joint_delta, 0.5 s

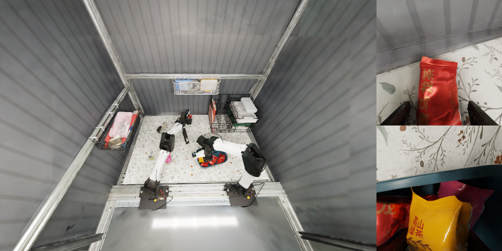R joints 44 100 68 -55 -1 -51, 221 -78 52, 0 5 -100, 100 9 0, 54. L joints -20 161 140 -14 0 1, 676 57 24, 77 -29 -57, -35 -94 1, 69. Camera -114 66 882, 63 -1 -78, -2 -100 0

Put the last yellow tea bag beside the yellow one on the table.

R500499488502496496489 L500479477502499500501
